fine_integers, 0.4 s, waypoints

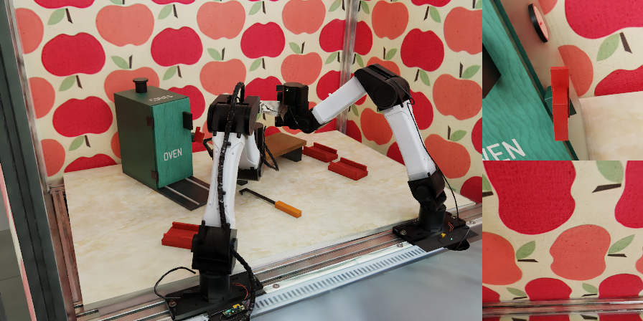R 559 -178 222, 93 -37 0, 0 0 100, 91. L 476 110 145, 94 33 -1, 30 -88 -35, 55. Camera -699 577 632, 83 -40 -40, -43 -90 0
55893,-17837,22210,13603,9266,9319,9065,47590,10999,14494,-19437,277,-18119,5501

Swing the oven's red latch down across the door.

55896,-17835,22236,13598,9270,9336,9164,53523,13031,14724,-19450,73,-18127,5474
